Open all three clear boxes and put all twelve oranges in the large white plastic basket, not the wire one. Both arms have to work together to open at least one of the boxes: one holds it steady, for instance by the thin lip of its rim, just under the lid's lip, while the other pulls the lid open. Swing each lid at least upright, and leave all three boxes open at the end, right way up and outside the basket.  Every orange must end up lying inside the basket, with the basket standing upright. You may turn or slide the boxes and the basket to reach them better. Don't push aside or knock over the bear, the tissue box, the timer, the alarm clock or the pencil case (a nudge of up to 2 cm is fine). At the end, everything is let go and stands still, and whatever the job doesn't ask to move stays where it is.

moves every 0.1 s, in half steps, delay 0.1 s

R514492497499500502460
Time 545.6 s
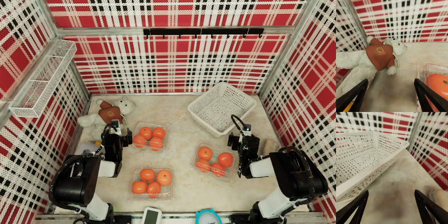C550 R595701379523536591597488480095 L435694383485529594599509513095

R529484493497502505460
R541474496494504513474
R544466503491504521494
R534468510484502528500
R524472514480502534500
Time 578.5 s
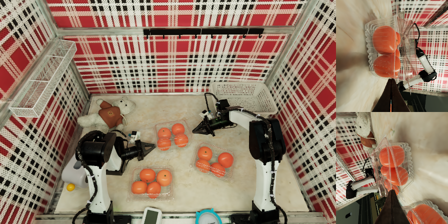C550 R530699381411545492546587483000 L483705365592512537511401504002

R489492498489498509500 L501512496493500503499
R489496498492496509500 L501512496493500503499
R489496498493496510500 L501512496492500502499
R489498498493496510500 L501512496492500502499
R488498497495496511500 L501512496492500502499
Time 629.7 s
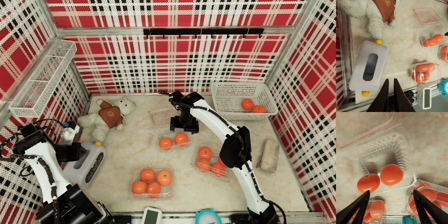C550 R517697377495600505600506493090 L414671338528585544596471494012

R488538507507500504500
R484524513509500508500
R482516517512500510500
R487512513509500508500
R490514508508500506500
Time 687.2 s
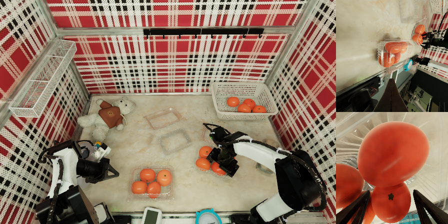C550 R561713337500600500574500433090 L449684319570571508570430509000

R494506506
R494506506
R495506504
R496504502500498500460
R496502502500498500460
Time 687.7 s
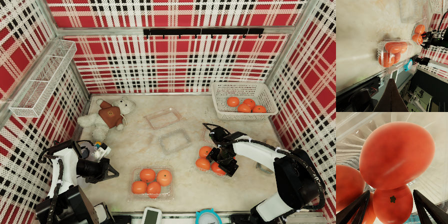C550 R560714337499600501574501433071 L449684319570571508570430509000

R497500501500500500471
R499498502500500500478
R499498502500500500478
R499498502500500500478
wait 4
R499474502
R499452502
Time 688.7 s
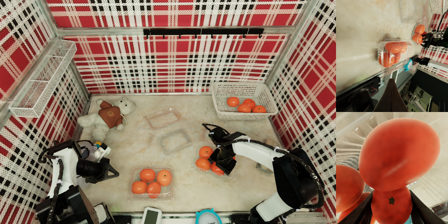C550 R560714337499600500574501433064 L449684319570571508570430509000

R500408500
R502376497
R510362518508504503490
R518368538512508503490
R531408551514510504490
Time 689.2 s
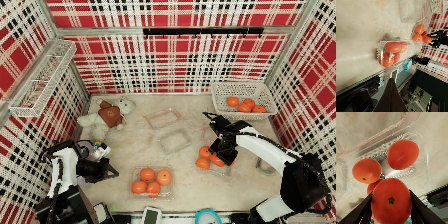C550 R557693344496600507574507433064 L449684319570571508570430509000

R537442560515512503490
R538466566515512503490
R525480550510506499490
R524478561513506502490
R524474573516508505490
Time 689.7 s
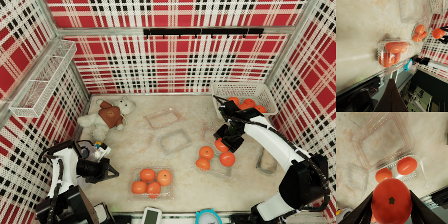C550 R562685354494599514568514428064 L449684319570571508570430509000

R530468592521510509490
R522476572517506507490
R519476573519506508490
R519472577518506509490
R523468592521508512490
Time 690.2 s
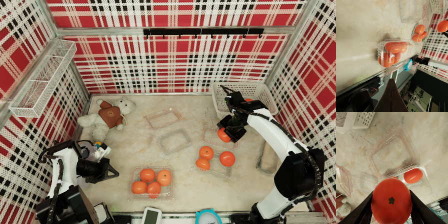C550 R566682367492597522562522424064 L449684319570571508570430509000

R520472575518506509490
R516472573519504508490
R515468579522506507490
R519462594525508509490
R520470575522508507490
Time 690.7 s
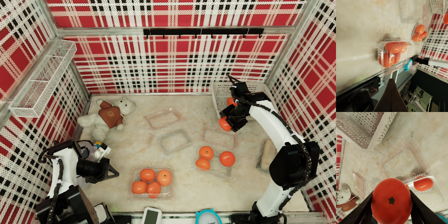C550 R569678380490595530557530423064 L449684319570571508570430509000

R516466578524508507490
R511462581527508506490
R512452599533512508490
R511460581527510506490
R513460583530512505490
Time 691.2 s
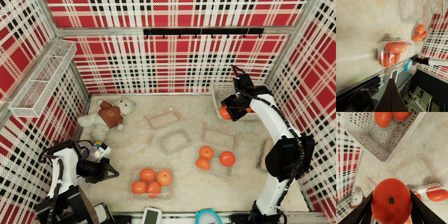C550 R571673395488590543551542425064 L449684319570571508570430509000

R511458589530514505490
R511454603534516506490
R513460585531514504490
R518468586529516503490
R520472593531518504490
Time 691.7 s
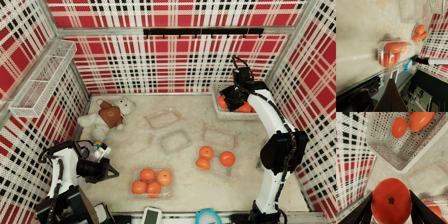C550 R570669407488584553546552428064 L449684319570571508570430509000

R522470613536520504490
R522476591529516503490
R528486588525516502490
R534494590525514502490
R539504600527516503490
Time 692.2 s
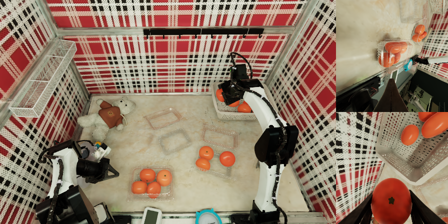C550 R570670422491577563539561431064 L449684319570571508570430509000

R536504579522514503490
R538512573519512500490
R540514574519512500490
R543518584521512502490
R540514570519510500490
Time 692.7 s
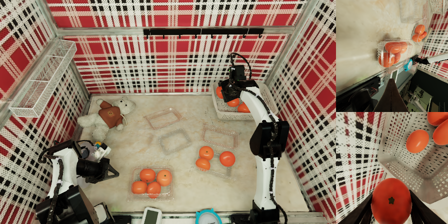C550 R574678433493574566534564432064 L449684319570571508570430509000

R541526561516510501490
R541530561516510501490
R543534569516510501490
R538524559516508501490
R537532553514508500490
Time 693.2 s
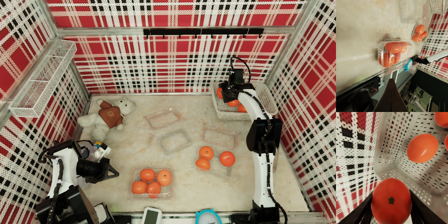C550 R579690442495574568530565431064 L449684319570571508570430509000

R535536549514506500490
R536546555514506500490
R533538548513506499490
R530534541513506499490
R525520538514504500490
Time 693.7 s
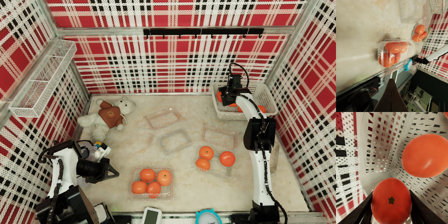C550 R582702446497574567529565429064 L449684319570571508570430509000

R521510540517504499490
R523512537516504501490
R523512534514504500490
R523504530514504500490
R522500529514504500490
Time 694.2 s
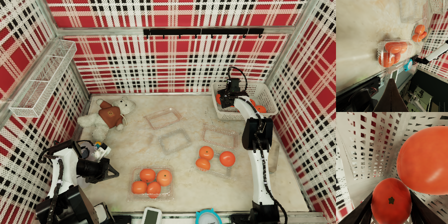C550 R582709449497574568528566430064 L449684319570571508570430509000

R520498528513504499490
R520504525512504500490
R518508524510504499490
R518508524510504499490
R518500524510504499490
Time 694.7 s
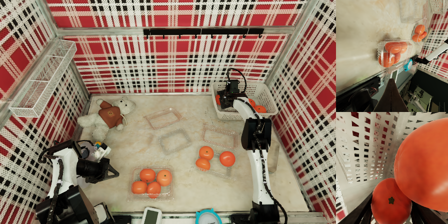C550 R582712450497573568528566430064 L449684319570571508570430509000

R519492522513502499490
R517488521513502499490
R517490518511502498490
R519492515508502498490
R517494514508502498490
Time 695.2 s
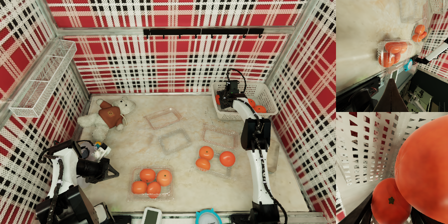C550 R582712451497572569528567431064 L449684319570571508570429509000

R518496512508502498490
R513498509
R508502503
hold
hold
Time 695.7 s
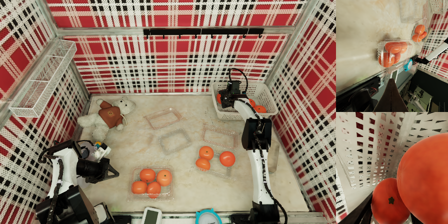C550 R585711453498569572527570434064 L449684319570571508570429509000

hold
hold
hold
hold
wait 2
R500496500500500500521
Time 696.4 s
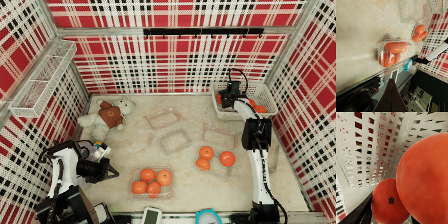C550 R585712453498569572528570434064 L449684319570571508570429509000

R500496500500500500521
R500496500500500500517
hold
hold
hold
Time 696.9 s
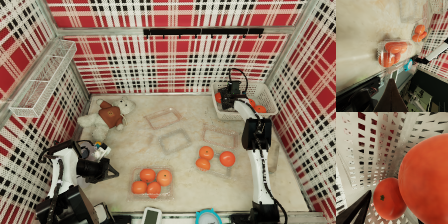C550 R585711453498568573528570435083 L449684319570571508570429509000

R500488488
R500474481
R503446473
R507418471
R501378465499498497500
R494344458501494496500
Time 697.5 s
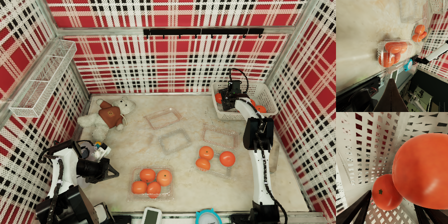C550 R585708448498572569528567431084 L449684319570571508570429509000

R479334441500492493507
R468336429497488491507
R462364423495488489500
R451402418489488491500
R449432418487488491500
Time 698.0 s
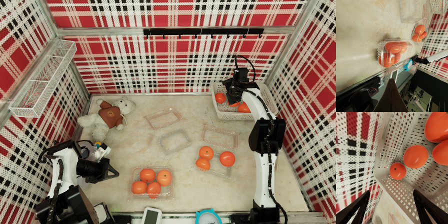C550 R583683438499574567534564431090 L449684319570571508570429509000

R466464439487492494500
R473474436486494496500
R474474427486496496500
R467466411483494496500
R469456434492496497500
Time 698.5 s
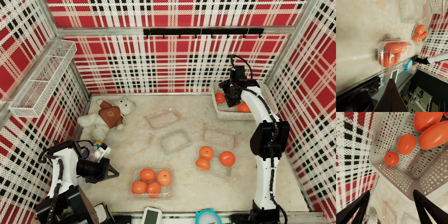C550 R576679423499583556541552425090 L449684319570571508570429509000

R468458436491496499500
R472474426488498500500
R470492411481500500500
R475490429486502500500
R472486434487502501500
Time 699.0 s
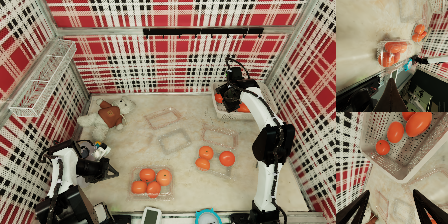C550 R570677411498587549544545422090 L449684319570571508570429509000

R472492429486502500500
R469504413481502500500
R473498432487502501500
R473498432487502501500
R474500430486502500500
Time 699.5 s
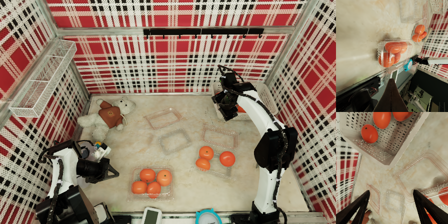C550 R565679397499592538546534418090 L449684319570571508570429509000

R470510415481502500500
R474504435486502500500
R475504433486502500500
R474508430483502501500
R470514415480502501500
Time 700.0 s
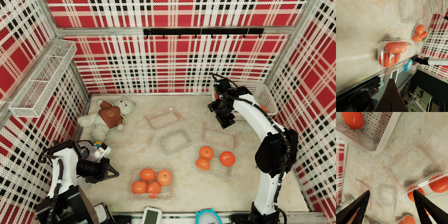C550 R559683385500596527548524416090 L449684319570571508570429509000

R475506433484502502500
R471506431484502502500
R469506427482502502500
R465512412477500502500
R471506428481500504500
